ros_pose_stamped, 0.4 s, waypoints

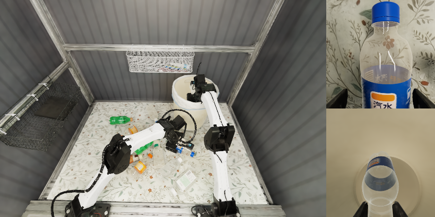R 583 -230 177, 51 13 -85, 12 -99 -8, 24. L 328 -142 47, 2 -38 -93, -86 47 -21, 75. Camera -62 -59 809, 68 2 -74, 2 -100 -1
right_pose: {position: {x: 0.5834, y: -0.2296, z: 0.1772}, orientation: {x: -0.961, y: -0.050, z: -0.267, w: 0.054}}
right_gripper: {position: 0.0243}
left_pose: {position: {x: 0.3281, y: -0.1416, z: 0.0473}, orientation: {x: 0.484, y: -0.854, z: 0.173, w: 0.084}}
left_gripper: {position: 0.0749}

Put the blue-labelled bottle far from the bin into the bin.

right_pose: {position: {x: 0.5810, y: -0.2275, z: 0.1627}, orientation: {x: -0.966, y: -0.055, z: -0.250, w: 0.048}}
right_gripper: {position: 0.0000}
left_pose: {position: {x: 0.3267, y: -0.1403, z: 0.0293}, orientation: {x: 0.495, y: -0.850, z: 0.160, w: 0.076}}
left_gripper: {position: 0.0743}
